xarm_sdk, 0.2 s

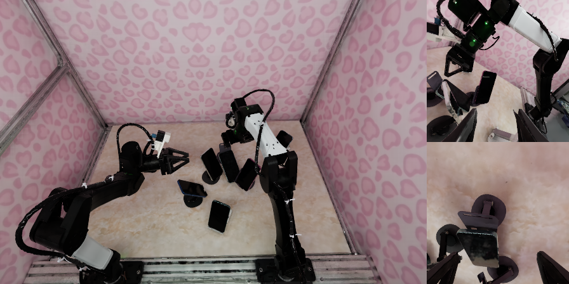R 487 -156 134, 21 17 -96, 37 -93 -8, 90. L 329 44 248, 16 -99 -1, -85 -14 50, 43. Camera -120 -64 882, 64 1 -77, -1 -100 -2
right.set_servo_cartesian([486.7, -156.0, 134.2, -175.3, -14.7, 20.5])
right.set_gripper_position(843)
left.set_servo_cartesian([329.2, 44.3, 248.2, 91.3, -59.9, 8.2])
left.set_gripper_position(406)

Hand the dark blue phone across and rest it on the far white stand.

right.set_servo_cartesian([481.8, -149.4, 135.1, -173.9, -14.1, 22.1])
right.set_gripper_position(850)
left.set_servo_cartesian([329.0, 44.3, 248.4, 91.4, -59.9, 8.1])
left.set_gripper_position(412)
